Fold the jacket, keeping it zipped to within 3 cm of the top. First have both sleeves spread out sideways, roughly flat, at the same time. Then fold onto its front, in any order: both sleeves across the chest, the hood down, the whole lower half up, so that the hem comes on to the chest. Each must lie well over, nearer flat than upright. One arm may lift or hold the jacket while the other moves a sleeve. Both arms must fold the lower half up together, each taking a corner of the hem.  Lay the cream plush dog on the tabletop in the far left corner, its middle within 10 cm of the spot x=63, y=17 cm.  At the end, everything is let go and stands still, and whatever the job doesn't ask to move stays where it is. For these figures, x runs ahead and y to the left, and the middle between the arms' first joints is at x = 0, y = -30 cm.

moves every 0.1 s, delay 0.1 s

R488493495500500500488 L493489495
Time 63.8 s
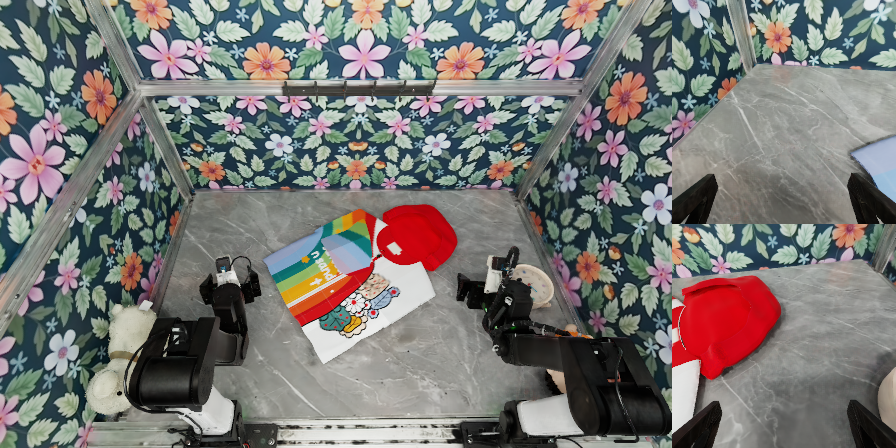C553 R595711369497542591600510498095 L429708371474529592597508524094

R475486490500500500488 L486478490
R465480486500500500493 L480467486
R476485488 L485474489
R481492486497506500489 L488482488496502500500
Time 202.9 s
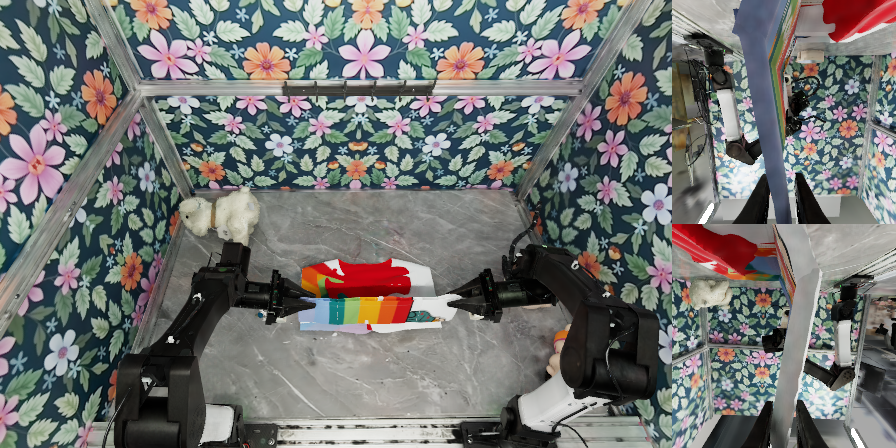C553 R560679337403526504497501400019 L490677335597523505496497600019

R498487499483507506500 L499495502488498498500
R498489499487506506500 L499497502491499498500
R498489499489505506500 L499497503494499498500
R498489500490505506500 L499497504495499498500
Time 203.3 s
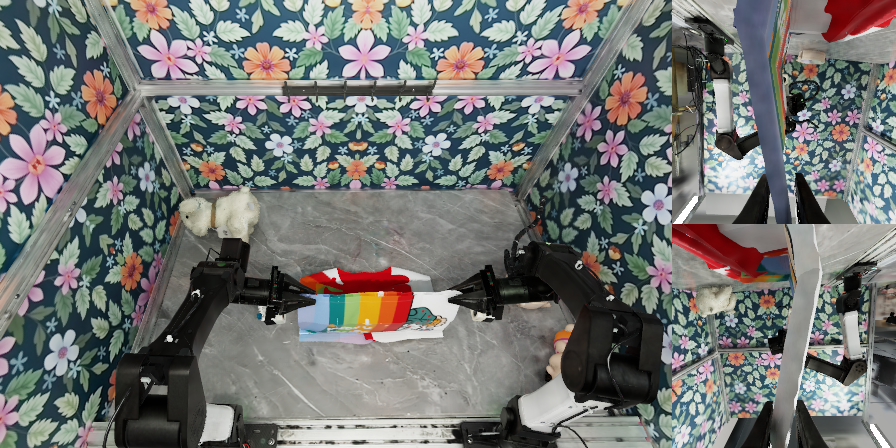C553 R560677337404526504494492400019 L490675335597523504494506600019

R498489500492505506500 L499497504496499498500
R498489500493504506500 L500496503
R498490500495504505500 L500497502
R499493500497503504500 L500498501
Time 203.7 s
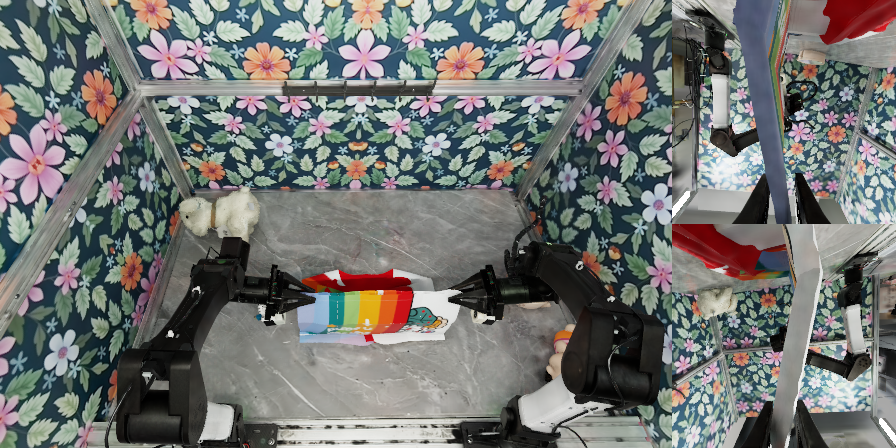C553 R560676337403525505491486401019 L490675336597523504493512599019

R499495500498502503500
hold
hold
hold
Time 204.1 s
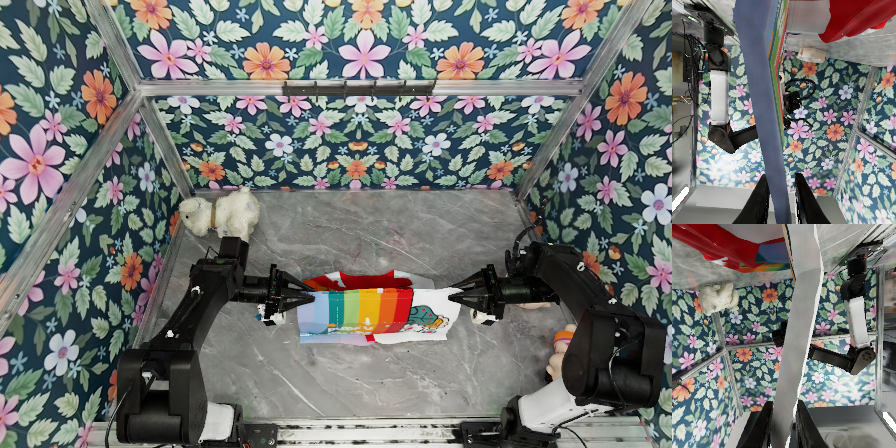C553 R560674337403522507490484402019 L490674336598521504493513599019

hold
hold
hold
R500503514492500500500 L501503514495500501500
R500506529485500500500 L501505529487500501500
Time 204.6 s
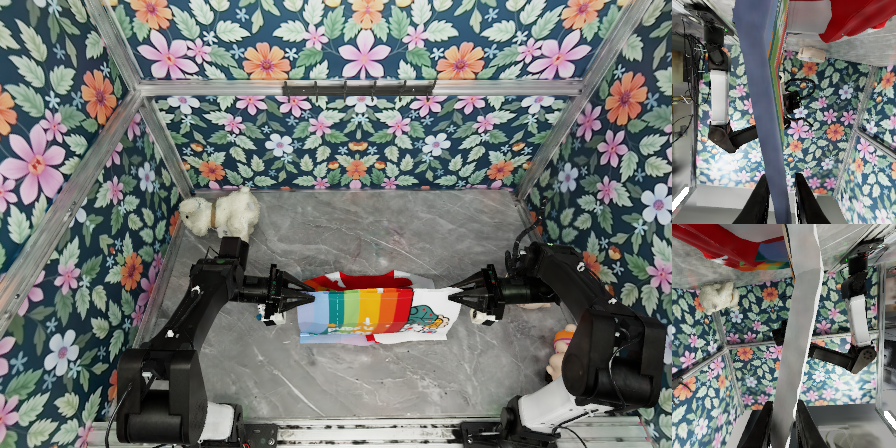C553 R560674337403522507489484402019 L490674337598521504493513599019

R500509542479501500500 L500508541482499501500
R500511546477502500500 L499510542479499501500
R499509533481502500500 L499507527483499501500
R499511533483502500500 L498508526484499501500
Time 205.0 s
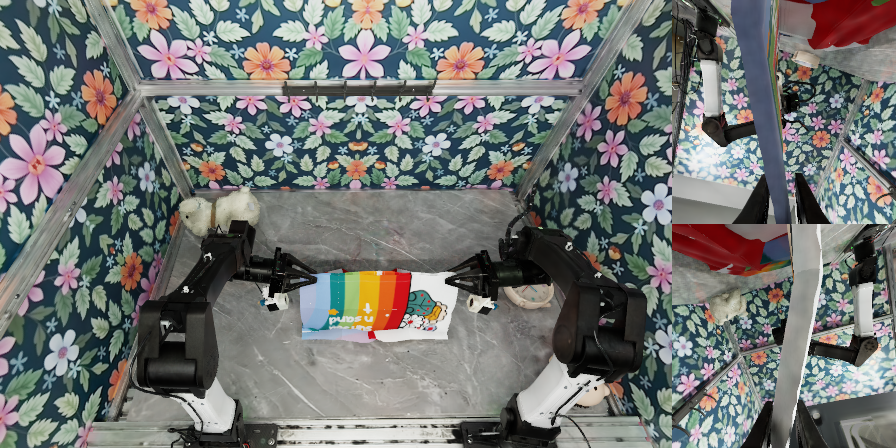C553 R561677349403522505488467406019 L491677350598522501493529596019

R498514536482502500500 L498511527483499501500
R498515538483502500500 L498513531484499501500
R498521539484502500500 L497519532485498501500
R498525537485501500500 L497522530487498501500
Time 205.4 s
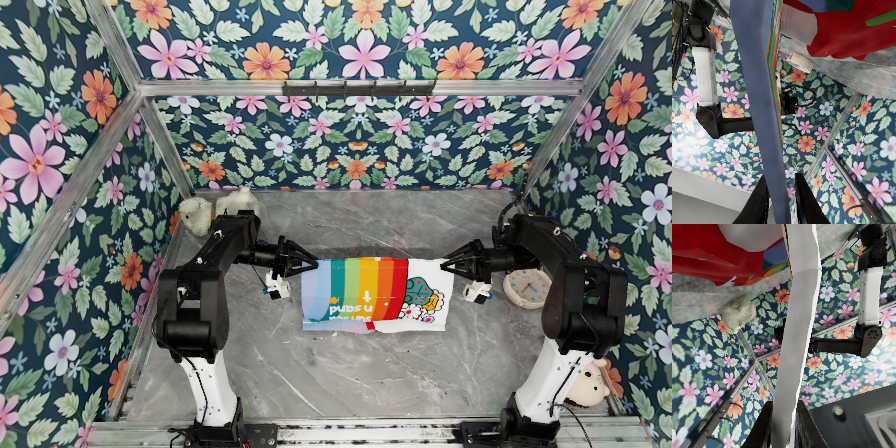C553 R561680360403522503486453413019 L491681361597522498493542590019

R498526538486501500500 L497523530489498501500
R498530537488500499500 L497527530491498501500
R498534533489500499500 L498529527492499501500
R498536530490500499500 L498530524493499502500
